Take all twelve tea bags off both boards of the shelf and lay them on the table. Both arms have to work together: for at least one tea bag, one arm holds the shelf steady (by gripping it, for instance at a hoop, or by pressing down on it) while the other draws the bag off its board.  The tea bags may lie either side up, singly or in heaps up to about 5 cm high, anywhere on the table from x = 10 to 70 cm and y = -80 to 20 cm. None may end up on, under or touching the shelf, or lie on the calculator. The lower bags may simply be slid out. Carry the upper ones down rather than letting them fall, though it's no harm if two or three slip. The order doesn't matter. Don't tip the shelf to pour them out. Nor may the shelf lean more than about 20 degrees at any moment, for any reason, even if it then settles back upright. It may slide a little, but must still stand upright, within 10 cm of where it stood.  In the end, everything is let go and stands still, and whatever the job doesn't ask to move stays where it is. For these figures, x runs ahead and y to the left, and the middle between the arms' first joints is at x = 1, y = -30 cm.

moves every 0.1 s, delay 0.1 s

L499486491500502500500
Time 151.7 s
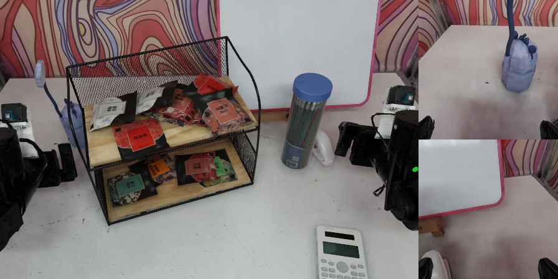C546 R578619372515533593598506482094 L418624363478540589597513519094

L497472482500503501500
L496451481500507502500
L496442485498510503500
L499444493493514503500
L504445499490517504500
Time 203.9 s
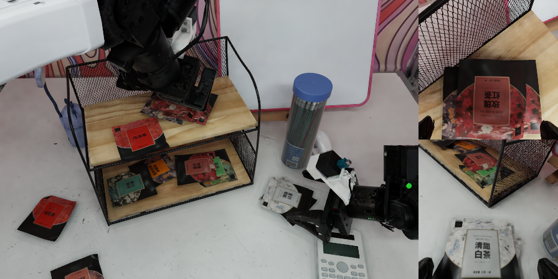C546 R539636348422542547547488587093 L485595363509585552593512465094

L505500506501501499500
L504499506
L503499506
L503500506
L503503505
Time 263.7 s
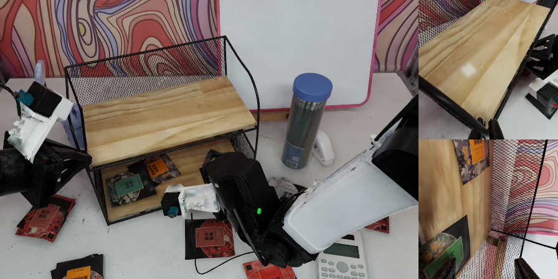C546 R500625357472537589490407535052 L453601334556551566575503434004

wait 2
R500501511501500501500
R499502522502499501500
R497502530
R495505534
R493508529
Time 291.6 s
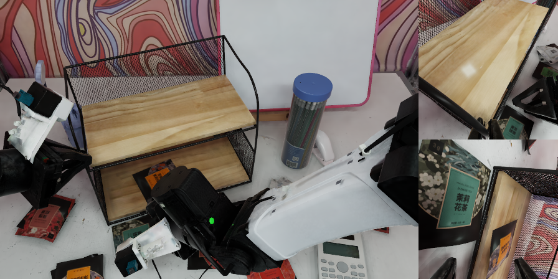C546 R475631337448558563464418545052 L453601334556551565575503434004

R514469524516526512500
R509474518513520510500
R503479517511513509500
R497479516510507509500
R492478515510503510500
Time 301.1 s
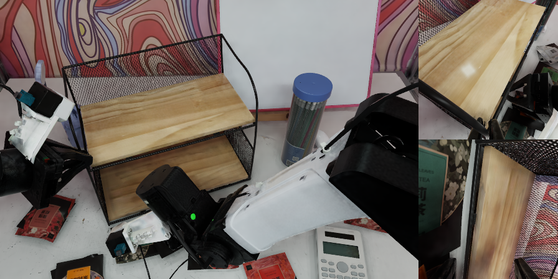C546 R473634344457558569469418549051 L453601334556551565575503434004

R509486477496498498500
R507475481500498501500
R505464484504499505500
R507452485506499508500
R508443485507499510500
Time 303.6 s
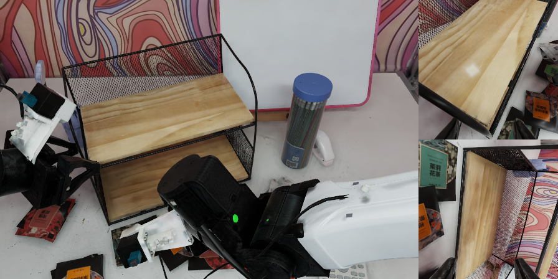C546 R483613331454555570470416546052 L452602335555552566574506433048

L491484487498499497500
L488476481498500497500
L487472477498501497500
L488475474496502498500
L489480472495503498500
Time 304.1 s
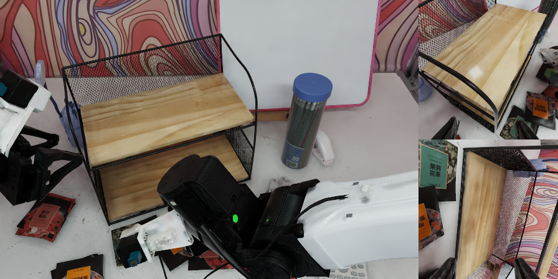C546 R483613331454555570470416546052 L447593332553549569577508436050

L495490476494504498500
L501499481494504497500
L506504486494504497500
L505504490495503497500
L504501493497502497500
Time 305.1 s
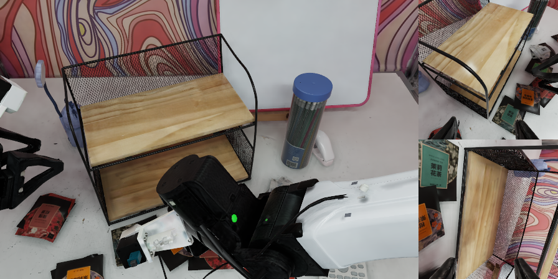C546 R483613331454555569470417547052 L445590325556552565575503433050

hold
hold
hold
hold
hold
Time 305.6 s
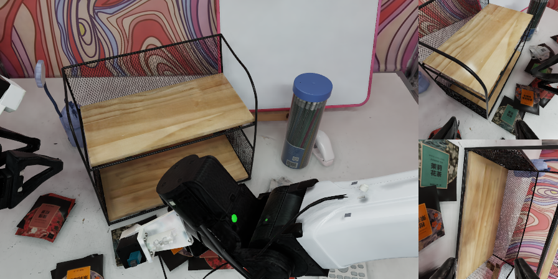C546 R483613331454555569470417547052 L445589325556552565575503433050

hold
hold
hold
hold
hold
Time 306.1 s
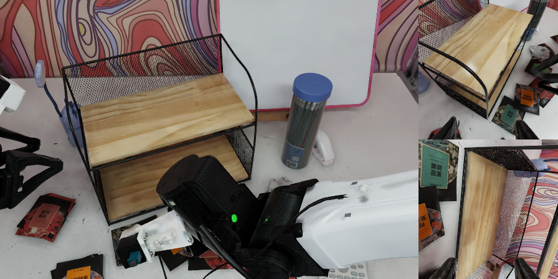C546 R483613331454555569470417547052 L445589325556552565575503433050

hold
hold
hold
hold
hold
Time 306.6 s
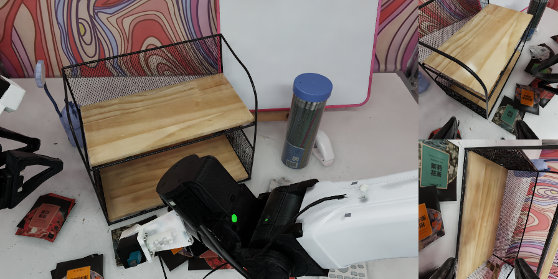C546 R483613331454555569470417547052 L445589325556552565575503433050

done
